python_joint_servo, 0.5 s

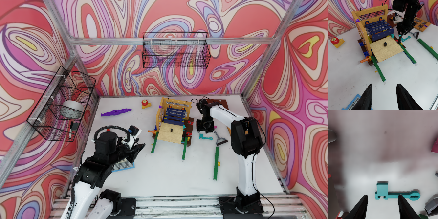R joints 18 125 95 -60 0 24, 399 -182 38, 2 1 -100, -13 -99 -1, 45. L joints -18 39 45 -40 21 13, 215 171 258, 64 -57 -51, -66 -75 1, 33. Camera -119 63 905, 63 -1 -77, -2 -100 -1
right.servo_j([0.306, 2.176, 1.662, -1.045, 0.002, 0.420])
right.gripper.move(0.045)
left.servo_j([-0.307, 0.679, 0.792, -0.697, 0.365, 0.230])
left.gripper.move(0.033)

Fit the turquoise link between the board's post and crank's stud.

right.servo_j([0.312, 2.226, 1.647, -1.001, 0.002, 0.427])
left.gripper.move(0.034)
